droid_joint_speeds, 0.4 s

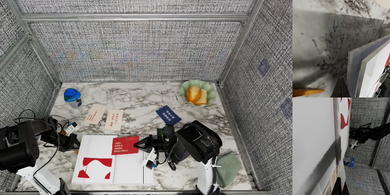R joints 31 114 27 68 -54 -104, 240 -1 70, 5 98 -20, 1 20 98, 1. L joints 22 104 53 -56 36 26, 247 294 31, 1 -63 -77, 1 -77 63, 0. Camera -124 -53 888, 64 0 -77, 0 -100 0

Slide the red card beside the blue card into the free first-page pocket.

[0.09, 0.02, 0.06, 0.00, 0.08, 0.05, 1.00, 0.00, 0.00, 0.00, 0.00, 0.00, 0.00, 1.00]
